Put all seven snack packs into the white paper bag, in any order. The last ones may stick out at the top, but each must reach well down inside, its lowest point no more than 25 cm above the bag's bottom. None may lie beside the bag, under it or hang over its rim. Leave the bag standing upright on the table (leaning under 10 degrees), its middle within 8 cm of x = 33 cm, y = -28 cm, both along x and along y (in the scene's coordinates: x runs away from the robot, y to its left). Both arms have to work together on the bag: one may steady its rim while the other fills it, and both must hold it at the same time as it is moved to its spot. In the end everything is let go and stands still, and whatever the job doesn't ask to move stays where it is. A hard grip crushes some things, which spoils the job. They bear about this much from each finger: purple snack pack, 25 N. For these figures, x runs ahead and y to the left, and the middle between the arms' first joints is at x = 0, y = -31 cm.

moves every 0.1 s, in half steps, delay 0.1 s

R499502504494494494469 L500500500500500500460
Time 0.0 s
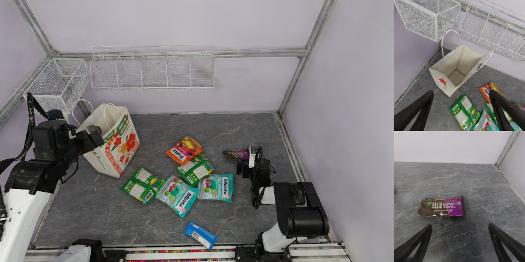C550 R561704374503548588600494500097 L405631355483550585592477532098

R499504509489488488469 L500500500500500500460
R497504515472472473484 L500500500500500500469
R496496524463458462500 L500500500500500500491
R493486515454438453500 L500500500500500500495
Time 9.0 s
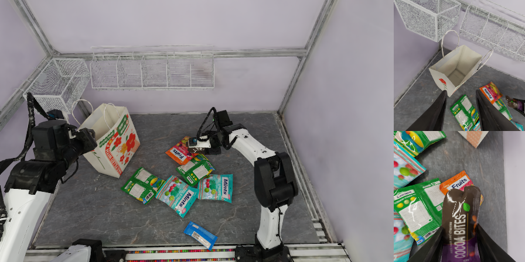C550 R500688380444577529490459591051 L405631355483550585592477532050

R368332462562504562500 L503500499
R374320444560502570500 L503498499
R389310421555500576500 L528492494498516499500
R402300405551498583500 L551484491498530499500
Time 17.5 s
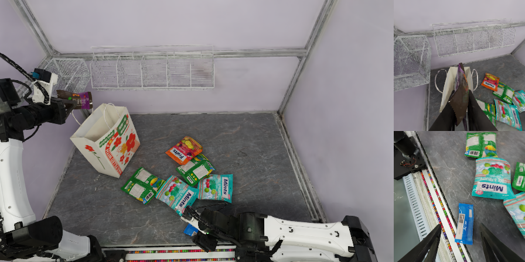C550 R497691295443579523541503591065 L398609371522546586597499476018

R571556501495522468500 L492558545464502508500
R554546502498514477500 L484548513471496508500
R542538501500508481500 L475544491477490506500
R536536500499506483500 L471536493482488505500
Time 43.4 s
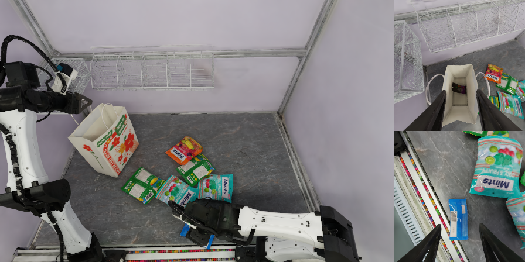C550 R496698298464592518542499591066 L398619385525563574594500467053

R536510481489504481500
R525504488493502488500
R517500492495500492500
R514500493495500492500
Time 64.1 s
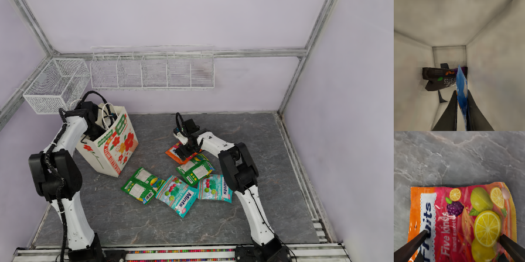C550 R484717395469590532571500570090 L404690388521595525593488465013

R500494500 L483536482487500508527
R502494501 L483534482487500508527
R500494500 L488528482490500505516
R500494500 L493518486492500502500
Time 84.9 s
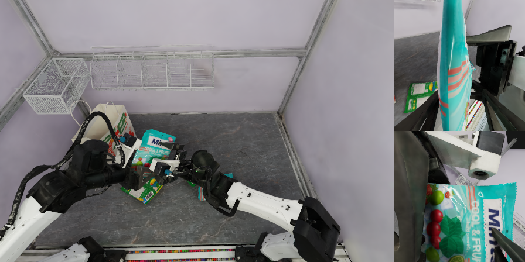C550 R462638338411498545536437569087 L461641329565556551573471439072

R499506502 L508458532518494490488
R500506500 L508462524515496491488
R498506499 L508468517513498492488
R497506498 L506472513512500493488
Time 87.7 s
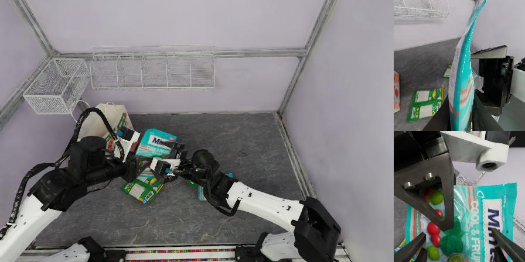C550 R463637339411498545537438569087 L461636335564549559576474440027

R497508501 L506498499
R498508499 L506498499
R497510501501500498514 L506498499
R496510499501500498510 L504498501
R497512501499500497507 L498498503
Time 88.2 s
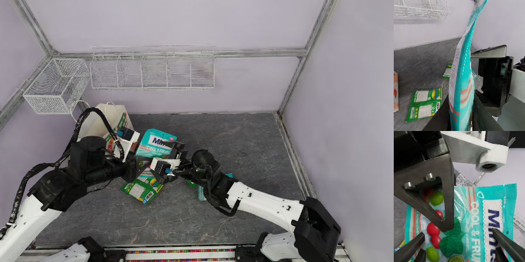C550 R462637338410497544536438569093 L462636334566549557574472439027

R503516509498504496500 L483502515506496506500
R522518500498504496500 L456498531505494508500
R542520491499504494500 L430492545506490509500
R565540495488508490500 L389478568511478512500
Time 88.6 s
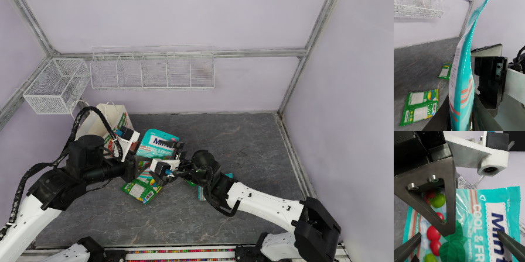C550 R463636337410496543536437569097 L461635334570547553570468436027

R580560505477514485500 L354464589517462518500
R572610547452526471500 L325450596524444525500
R561648590431538463500 L326460577519442529500
R560684620413552453500 L321476555510438533500
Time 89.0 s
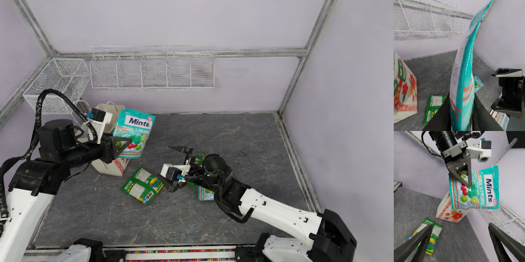C550 R471640334410503543533441574097 L441624348559540570581474447028

R564698630403558451500 L313484545504434531500
R582692620402566453500 L302486529498430532500
R602688607403572454500 L299488515495430533500
R622682584405578452500 L328500519486440529500
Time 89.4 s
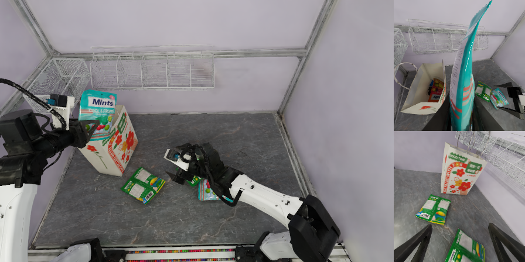C550 R476666351424543550539468587097 L415613356533534588594486470028

R636678567406580451500 L356512528476450525500
R636656543416576453500 L414538566460472517500
R636638526427570455500 L457560596446490510500
R613600509447554463500 L485576607438500507500
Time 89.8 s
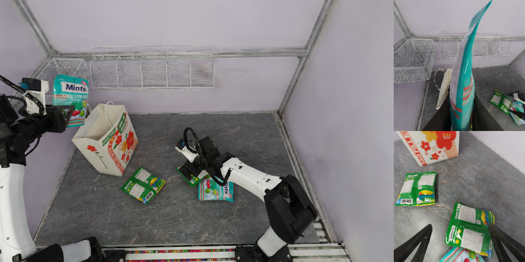C550 R489689361450576543561495579097 L399606366517536592598493484028

R590568504463542469500 L506588601435506505500
R568540501479530477500 L499588557441502507500
R554524504489522481500 L490578520450496508500
R551520507492518483500 L479570481457492510500
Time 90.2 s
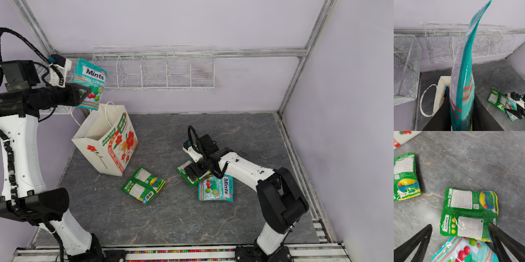C550 R496698361462586534571503571097 L403610388528550582596488475028

R549520508495518482500 L477558466466490511500
R548518510495516482500 L475556465469488511500
R547518512496516483500 L475556469472488510500
R541516510497514486500 L474552471475488512500
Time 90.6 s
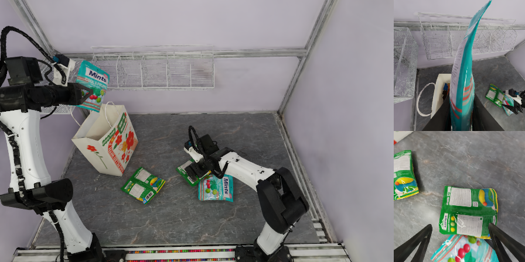C550 R498698361464587534572503569097 L404612388529554579596486475028

R527512506498510489500 L473548475475488512500
R515508503498506492500 L474544474478488512500
R507504500 L478528476483488511500
L479522484487490508500
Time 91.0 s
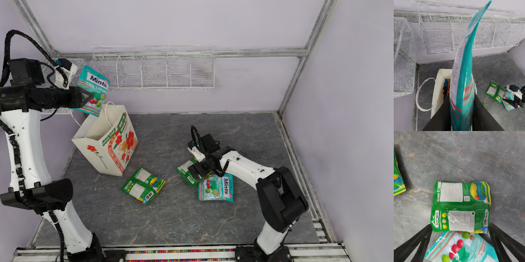C550 R502700362471589534576500565097 L403616387526560575596486477028

L485514486491492506500
R496498499 L491504492496496502500
R496498499 L496498495
R496498499 L499494497
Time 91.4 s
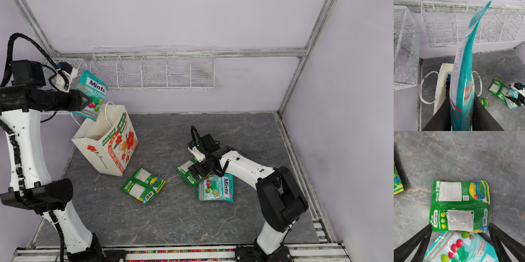C550 R503700362472590534576499565097 L401619385522565573597488481028

R496498499 L501494498
R496498499 L503494499
L502494501
L501496503
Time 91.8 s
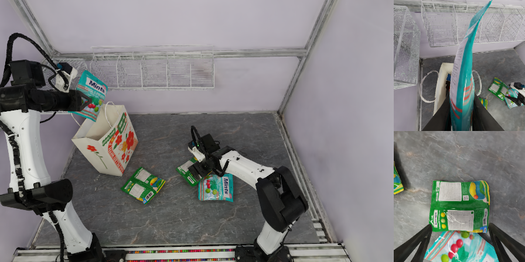C550 R503700362472590534576499565097 L401619384522565573597489481028

L499498504
L502498504
L502498504
L502498504
R497506505 L502508504498502499500
R493514507 L504518505494502498500
R486534515502502501500 L507546507482504498500
R477554521502504501500 L509572508472506496500
R474566526 L510604511460506495500
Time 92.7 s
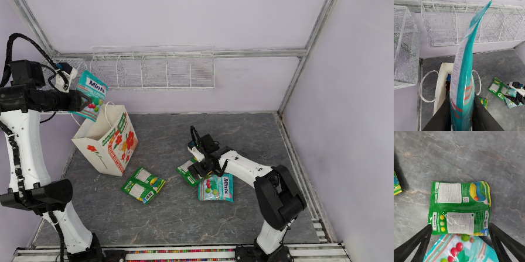C550 R502703363472590534577499564097 L401619384522565572597488481028

R472570525 L513628513450508496500
R476558522 L517638511449508498500
R480544520 L516638508449508498500
R486526515 L511634505453508503500
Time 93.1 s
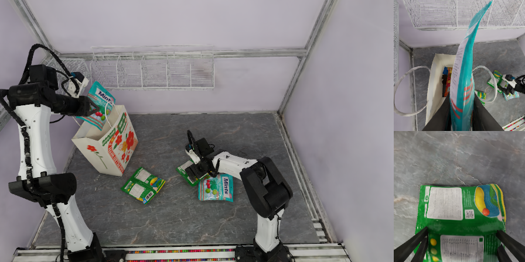C550 R499713366473590534578500563097 L403634387526577559596482480028

R489514510 L506634506453508506500
R492506505 L502642501452508507500
R494506501 L501650498452508507500
R496508499 L499648494458506509500
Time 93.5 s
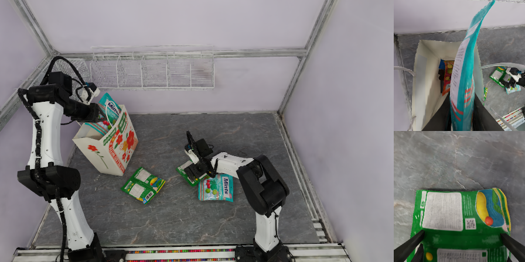C550 R498715368472589535578499563097 L404650389527586544596480479028

R497508498 L499638494468504508500
R498508496498500499494 L499624497478504507500
R499506497498500499494 L498602499486504507500
R501504498498500499488 L498566499496504507500
